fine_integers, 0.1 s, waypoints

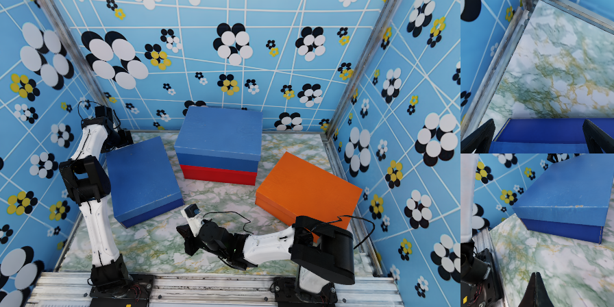R 148 112 144, 40 86 -33, 78 -51 -37, 0. L 549 467 110, 39 19 -90, 44 -90 1, 93. Camera -120 -68 873, 64 2 -77, 2 -100 -1
14842,11177,14382,-19228,-7272,-10546,0,54893,46727,10978,-28965,-6727,-6625,9301

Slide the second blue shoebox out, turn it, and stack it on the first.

14841,11220,14422,-19262,-7273,-10532,87,49116,46064,8277,-29569,-7967,-3412,9311
